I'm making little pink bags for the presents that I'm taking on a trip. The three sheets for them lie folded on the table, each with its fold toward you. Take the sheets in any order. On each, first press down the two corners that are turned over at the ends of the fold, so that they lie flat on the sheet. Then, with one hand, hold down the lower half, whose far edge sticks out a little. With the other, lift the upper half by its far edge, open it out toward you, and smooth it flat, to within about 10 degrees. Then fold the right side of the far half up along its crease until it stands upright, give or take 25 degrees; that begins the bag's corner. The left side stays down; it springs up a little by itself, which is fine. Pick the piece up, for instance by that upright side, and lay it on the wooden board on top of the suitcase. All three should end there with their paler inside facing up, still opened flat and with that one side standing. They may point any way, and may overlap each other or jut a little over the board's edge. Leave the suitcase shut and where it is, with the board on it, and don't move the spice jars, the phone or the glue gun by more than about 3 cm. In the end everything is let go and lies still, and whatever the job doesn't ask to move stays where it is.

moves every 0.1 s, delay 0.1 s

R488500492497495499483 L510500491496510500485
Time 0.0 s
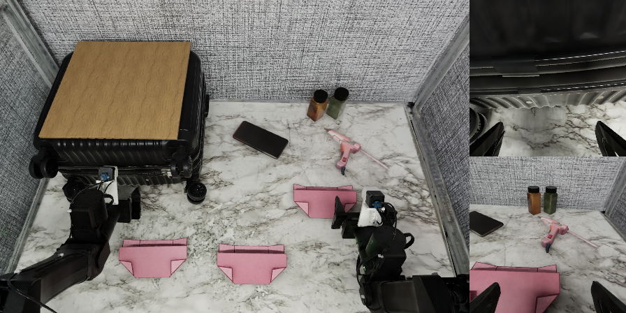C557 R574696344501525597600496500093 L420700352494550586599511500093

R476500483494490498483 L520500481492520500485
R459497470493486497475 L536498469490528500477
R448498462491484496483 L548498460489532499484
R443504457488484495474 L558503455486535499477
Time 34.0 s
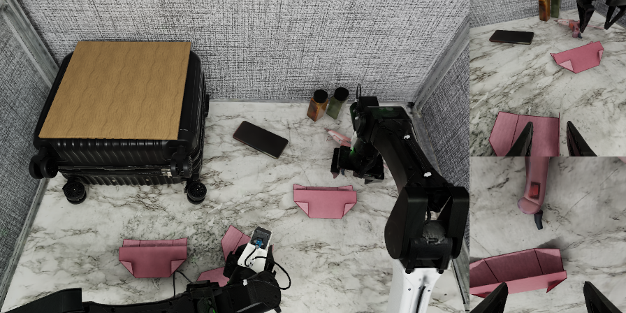C557 R574701361501600500597499476077 L513690311535548581591500460040

L505545482501506502500
L504542490501504501500
L504538496501503500500
L504538501501502500488
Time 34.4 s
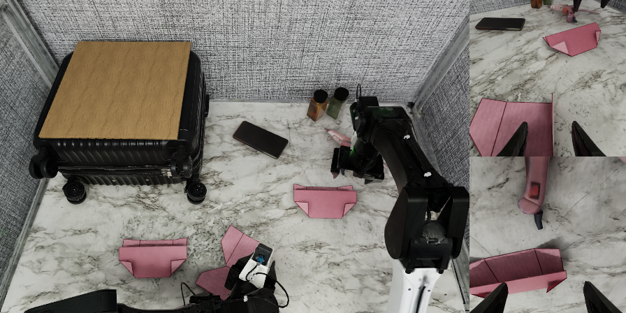C557 R574701361501600500597499476077 L514702307538548579590501456045

L504539501501502501488
L503534500501502501479
L501527499501502501486
L499517499501502501473
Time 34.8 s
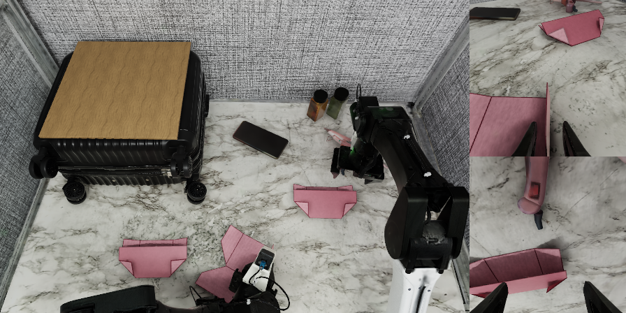C557 R574701361501600500597499476077 L516711308539547579589501455024

L497513498500502502479
L495513498500502503494
L494515497499502504500
L494516497499502505500
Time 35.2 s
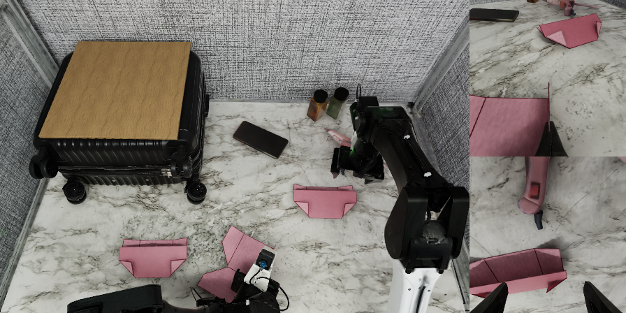C557 R574701361501600500597499476077 L518711308541545580589499455000

L494516497499502505500
L495512498498502505500
L495509498497501506500
L495503498494501507500
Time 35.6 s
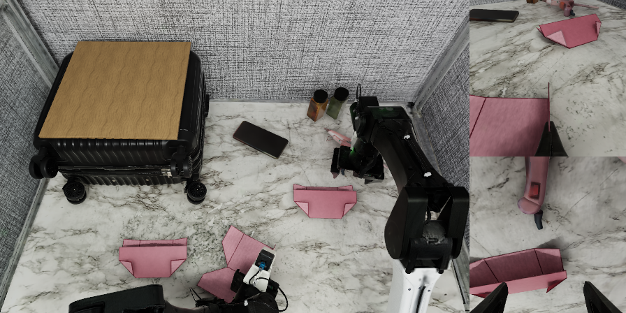C557 R574701361501600500597499476077 L517711308541544580589499455000

L495498498492501508500
L495491498493500507500
L497484498495500505500
L499486498496500502500
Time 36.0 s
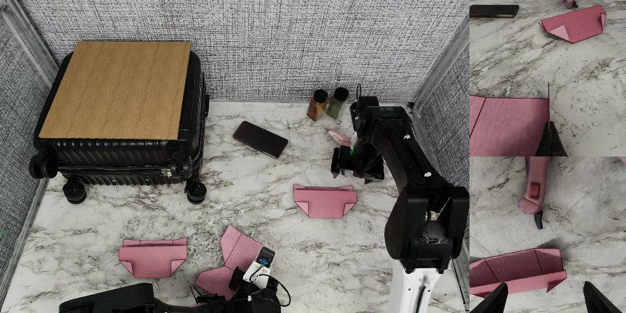C557 R574701361501600500597499476077 L516711308538550578589503455000

L502487498
L503490499
L504490499498499497500
L506488500499499496500
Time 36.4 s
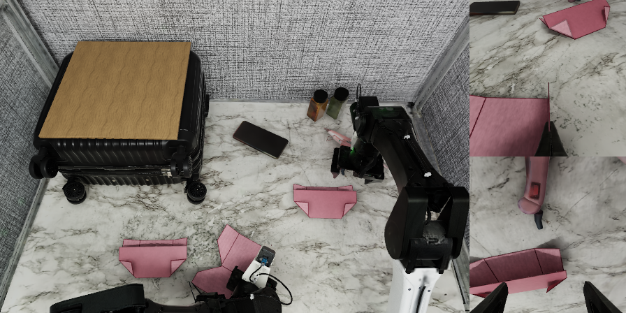C557 R574701361501600500597499476077 L514711308536553577589506454000

L506487500499500496500
L506488500500500496500
L504492499
L502497500
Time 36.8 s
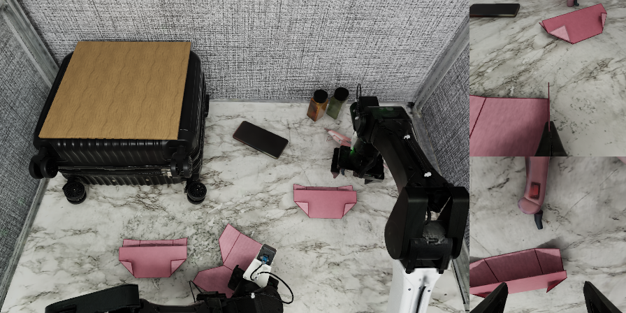C557 R574701361501600500597499476077 L516708308537553577589503455000

hold
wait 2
L496490502500498500500
L492480504500497500500
L485457509500495500500
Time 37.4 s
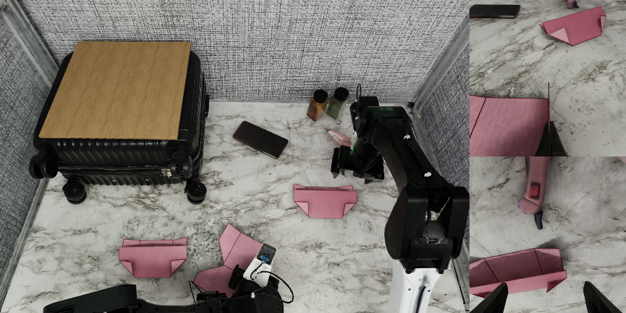C557 R574701361501600500597499476077 L515707308537553577589503455000

L478440515501494500500
L472433519501493501500
L467436519500493503500
L464445519499494507500
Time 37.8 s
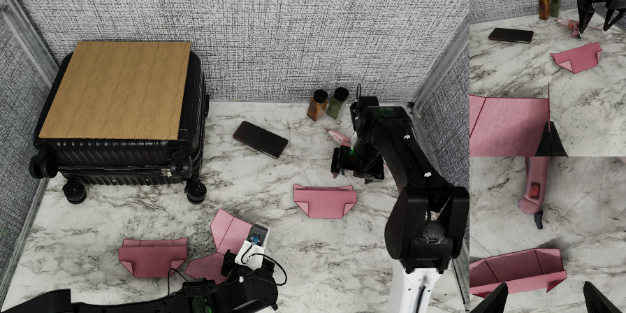C557 R574701361501600500597499476077 L511684313536549580592496461000

L463450519498495509500
L462453521498496510500
L461453523498496510500
L459457528498497509500
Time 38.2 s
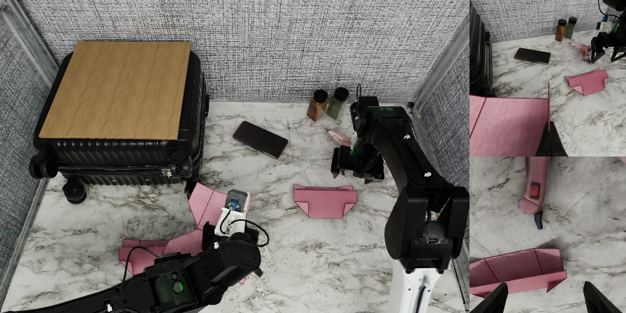C557 R574701361501600500597499476077 L501663321529548583595496469000

L458461532498498508500
L456470538498498508500
L457476542498499508500
L459485547497500507500
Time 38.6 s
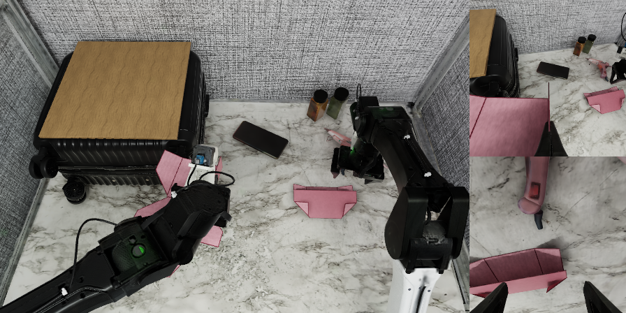C557 R574701361501600500597499476077 L486647334521548585597497478000

L460490550498501506500
L464499555498502505500
L466506557497502505500
L468507559498503503500
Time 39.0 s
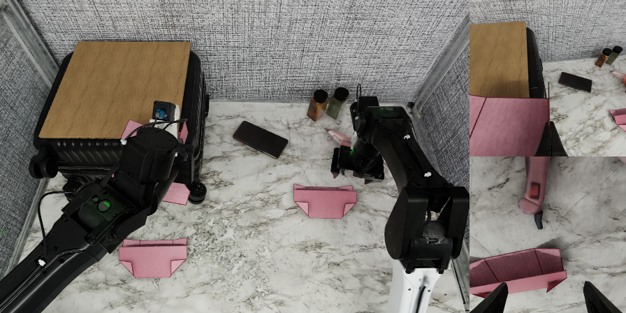C557 R574701361501600500597499476077 L468641351513549586599499486000

L469503561500503502500
L468501562502502501500
L469499564503502501500
L468499565503502501500
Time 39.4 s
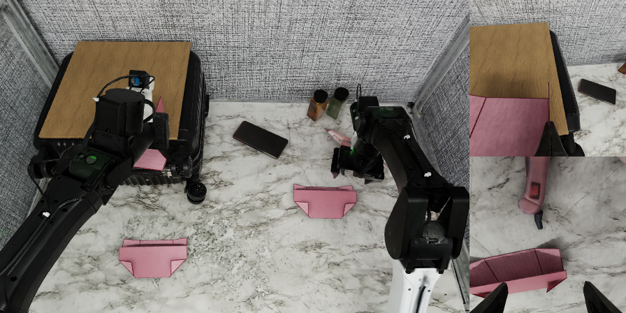C557 R574701361501600500597499476077 L453643370508553585600500491000

L466500566503501501500
L464501566503501501500
L463503565502500501500
L463505564501500501500
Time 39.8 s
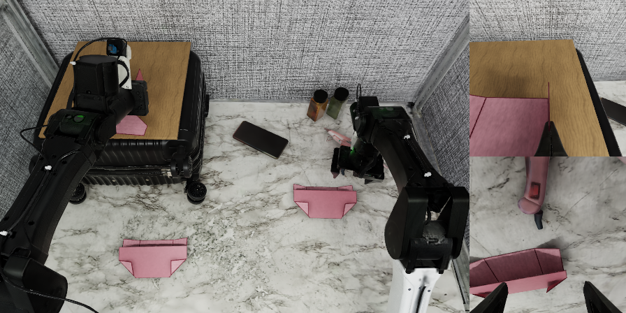C557 R574701361501600500597499476077 L438641391504550586600500496000

L462509563500500502500
L466512555498499502500
L469517548497499502500
L485531535495500501500
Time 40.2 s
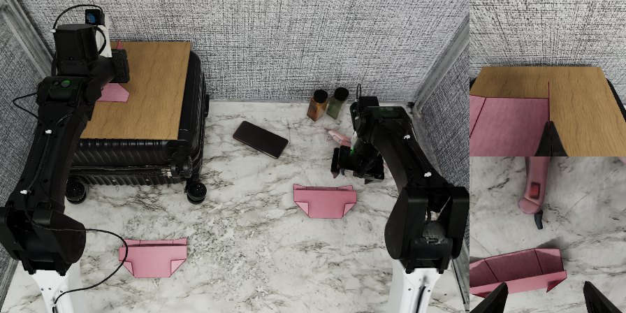C557 R574701361501600500597499476077 L425638411499546589600500501000

L499544526494502501500
L507553514492503501500
L507549511495503501500
L506539509498503501500
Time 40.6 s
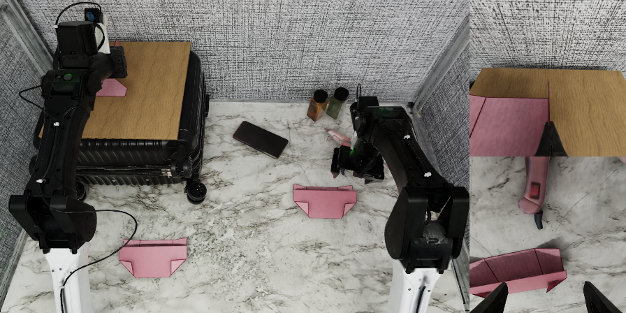C557 R574701361501600500597499476077 L421648418498550586600500503000

L506512506503503501500
L506503503503503501526
L506503503502503501526
L506502502502502501517
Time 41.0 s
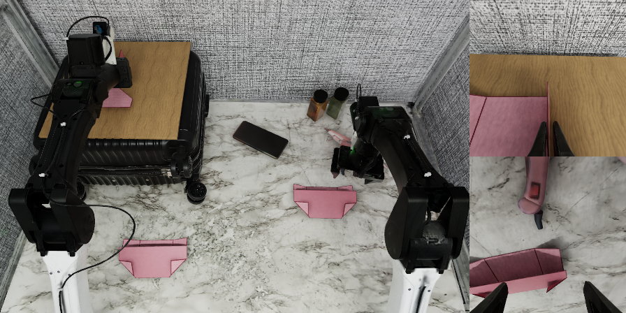C557 R574701361501600500597499476077 L421655419498552586600500502017

L506495502503502501500
L506493502503502501500
L506492502504502501500
L504481495503502501505
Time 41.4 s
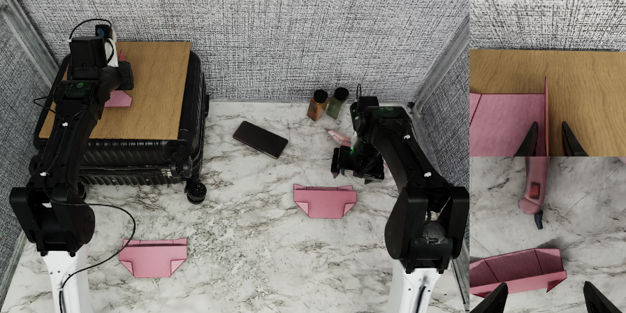C557 R574701361501600500597499476077 L422657419498552585600500502025

L503471487503502501505
L501458472
L500451458
L500457445
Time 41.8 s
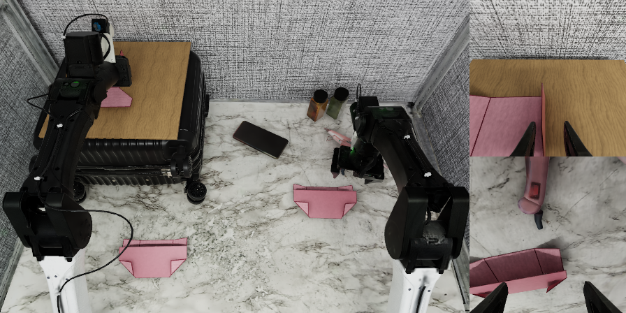C557 R574701361501600500597499476077 L422648415499549587600500501030

L499466439
L499482439496500500500
L499492443496500500500
L499504464495500500500
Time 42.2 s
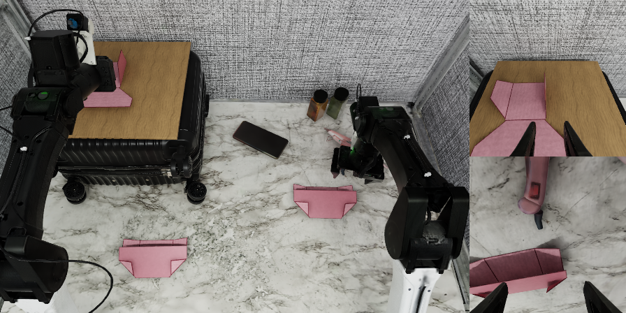C557 R574701361501600500597499476077 L422632394499546589600500501030

L499511484495500500500
L499514500495500500500
L499520504494500501500
L499520503494500501500
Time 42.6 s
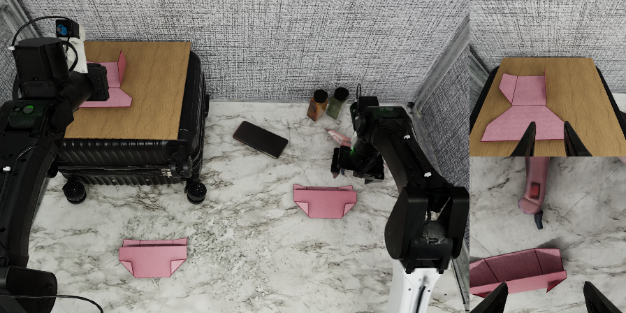C557 R574701361501600500597499476077 L422628387499545589600500500030

L499520504494500500500
L499519504495500500500
L499517504495500500500
L500513503497500500500
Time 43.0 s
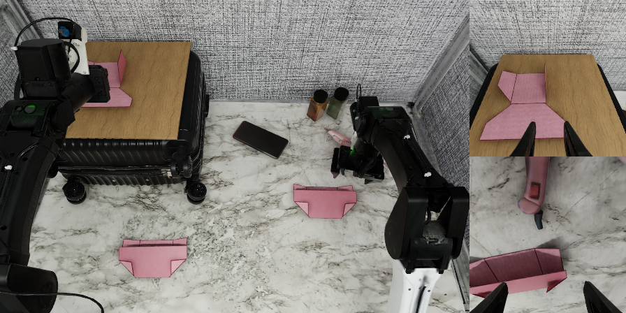C557 R574701361501600500597499476077 L422631387499548588600500500030

L500505501
hold
L500496500
L500496500
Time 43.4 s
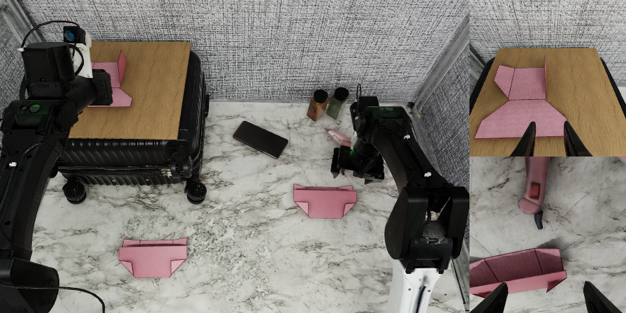C557 R574701361501600500597499476077 L422634388499550586600500500030

L500496500
L500496500
L500496500
L500496500
L501496500
L501496500
L500497500
L499497500
L500497500
L500498499
hold
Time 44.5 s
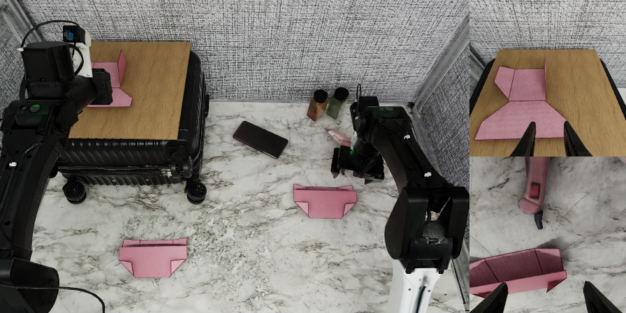C557 R574701361501600500597499476077 L422634388499550587600500500030

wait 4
L500498499
L500498499
R501514502 L501498499
R501528504 L501498499
R499539502
R497544502
R493538498
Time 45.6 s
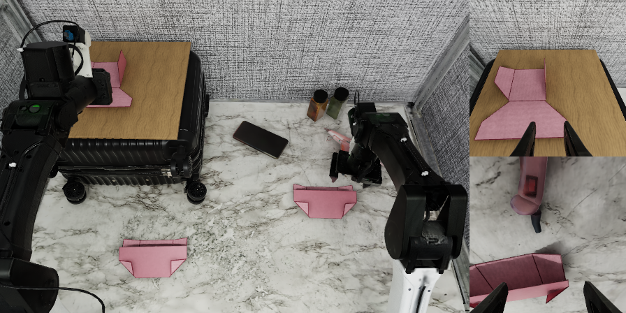C557 R574707360501600499597498476077 L423634388500549587600500500030

R490529496
R482519491
R477508489
R469499483504500500500
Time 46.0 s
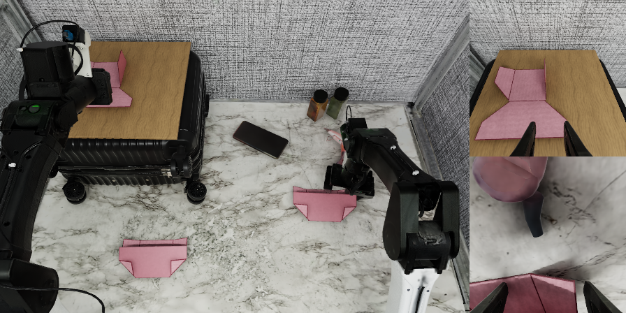C557 R571717355502600497597498477077 L423633388500549587600500500030

R464496479504500500500
R460498474
R459501473
R461502472
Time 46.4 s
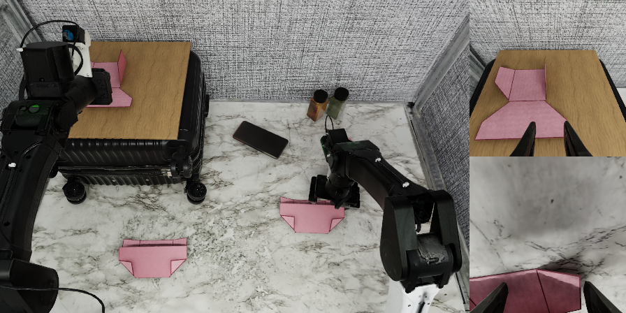C557 R559715346502600499598498480077 L423633388500549587600500500030

R462502471502503500500
R462502471502503500500 L512508494497509501496
R462501471502503500500 L524516488495519501500
R468501477501504500500 L544526477493527502492
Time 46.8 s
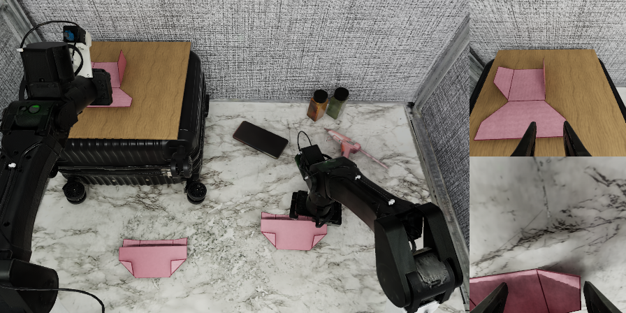C557 R546715335502600499598498481077 L424634387502550587600501497028

R474502481501504500500 L559532469492531502494
R488501493501504500500 L571532465492534502493
R499499500501504500500 L575528464493535501495
R505482506501503500500 L573527463492534501493
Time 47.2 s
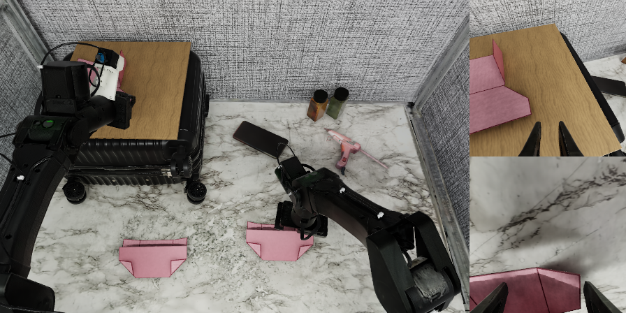C557 R538715329502600500598498480077 L444644377529557577593501465017

R507465508 L571529461491533501495
R504459505508494501500 L570531460491533502494
R501463499515487503500 L569534458490533502500
R497476486519480502481 L567537458490533502500
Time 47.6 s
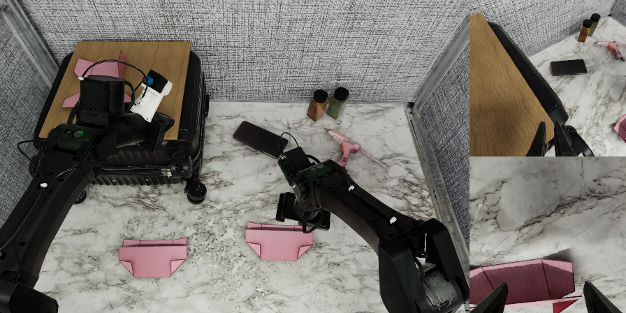C557 R538705332499600506598502481077 L463651367548562562579500439009

R493487484522476501481 L565540459489533502500
R484494488525474502475 L563550461488533502492
R481494494527474503485 L562559463486532503492
R479494497529475504477 L559565463486532503500
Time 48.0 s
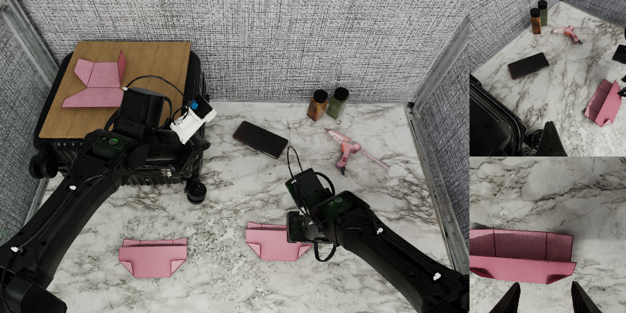C557 R537701321490596526599508508045 L487660354565566537552497415000

R478493499530475505484 L556566463486532503500
R477494499531475506477 L552567464487533503500
R476493500531475506484 L549568465487533502500
R474491499531475507478 L546567468488533502500
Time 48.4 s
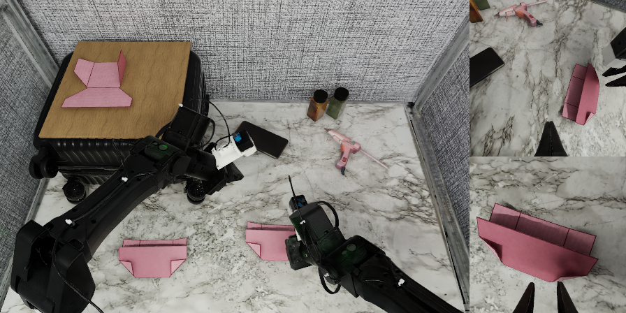C557 R533702315478588542594509533019 L502677346569571512527489404000

R472489499532475507485 L544565469489533501500
R473488499532475508500 L536559471489533500500
R473487499532475508500 L529556471488534500500
R478485504525482507500 L515537476489524500500
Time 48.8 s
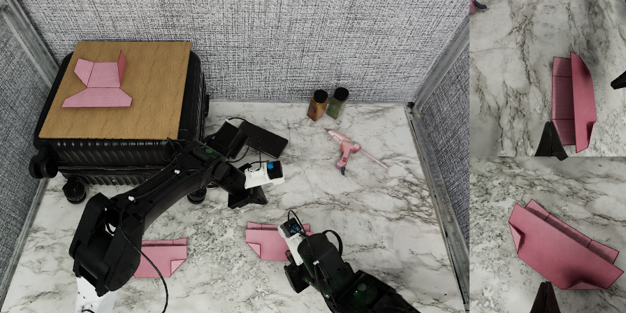C557 R529704310461574554582502557000 L517697339567573485496483402000

R481482508518489506500 L504521479490515500500
R484481511512494506500 L496508480491508500500
R488486508508496505500 L497503486492504500500
R491490505505497504500 L498504489492503500500
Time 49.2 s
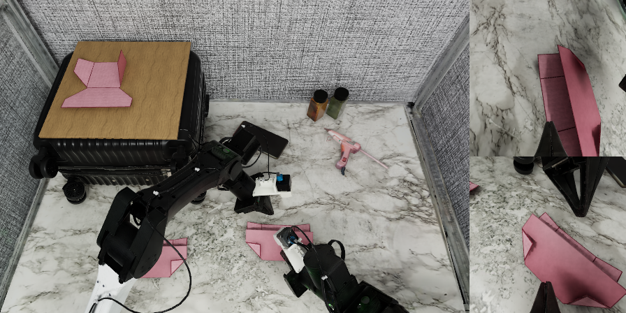C557 R526702311453565560576496565000 L520703336563573473481480404000

R493493504504498503500 L498504490492502500500
R494495503503499502500 L499505492493501500500
R496498502 L498509493494500501500
R498500501 L498508496496500502500
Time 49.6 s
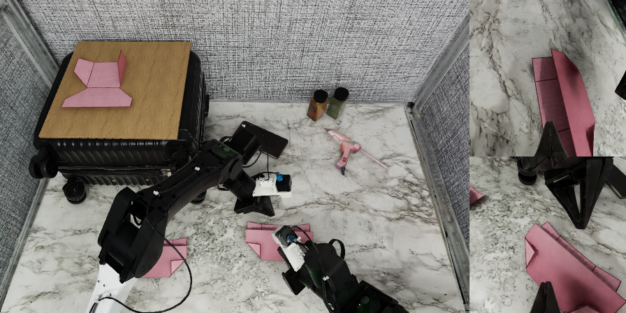C557 R524699312450561561575495566000 L520702334563571469478478405000

L498505498
R501502500 L499502500
R501502500
R501502500 L501499502
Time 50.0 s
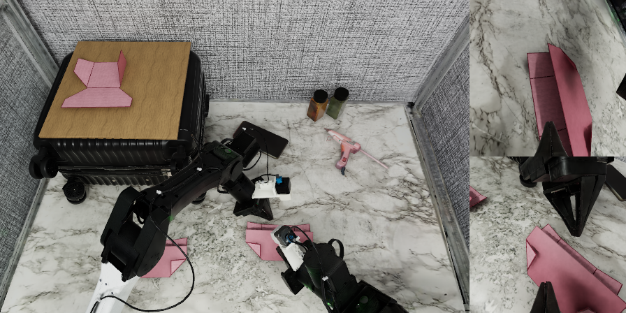C557 R523699312449561561575495566000 L519704333562571466479474406000

R501502500 L501499502
L500499502
hold
hold
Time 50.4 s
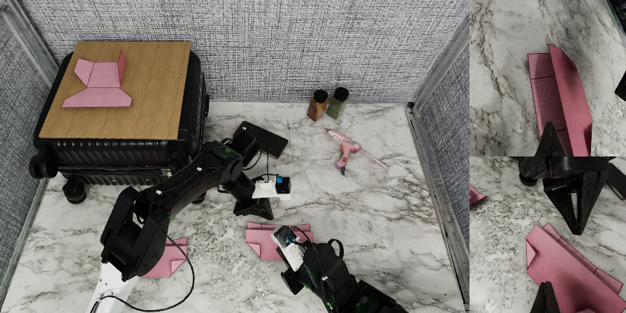C557 R523700312450561561575495566000 L519704333562571466479474406000

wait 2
R498501501 L501512498
R496502502 L502524496500501500500
R491503503 L501534494
R488502506 L501539494
R485500508 L501534495
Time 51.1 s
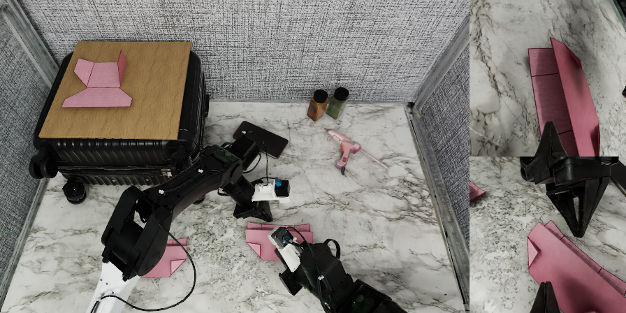C557 R522702311450563559574495568000 L519709333562571466479474406000

R485497511502503503500 L501527497
R483492513503504504500 L499521497
R481489516504504504500 L496520497
R481489517504504504500 L496516496
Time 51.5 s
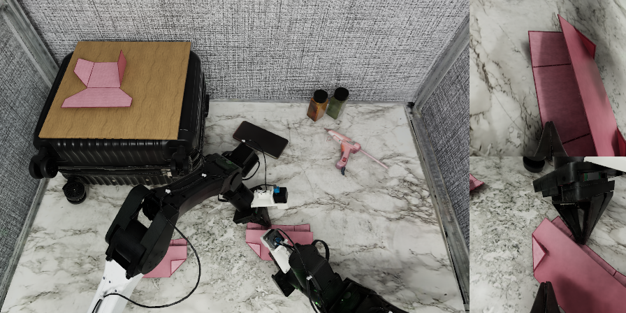C557 R519707311451565558573495568000 L519716333563570466479474406000

R481490516504504504500 L496514495
R482502517504503504500 L496514495
R482512518504503504500 L496514495501501503500
R487519519504503504500 L495514495501501503500
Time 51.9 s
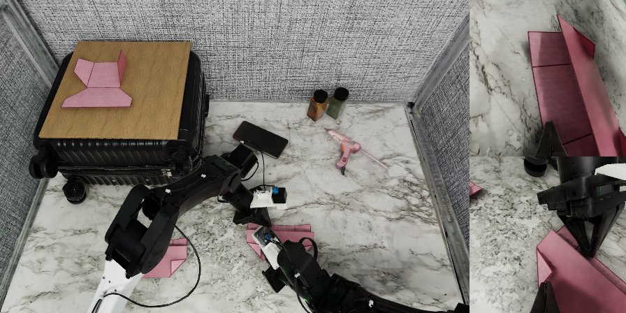C557 R514710314452565559574494567000 L519716333564569466477474406000

R490517519504503505500 L495514495500500504500
R493507516505502506500 L494514496501500505500
R497505510503501504500 L494514497501500506500
R502504505 L494514497501500506500
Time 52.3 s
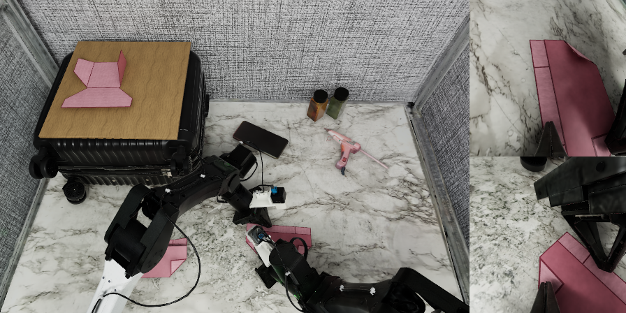C557 R510716318450562561575494566000 L519716333566567466477475406000

R504504502 L494513497501500505500
R509486497494504503500 L494513497501500505500
R514467494490507506500 L494513496501500506500
R533462491485510509500 L494513496500500506500
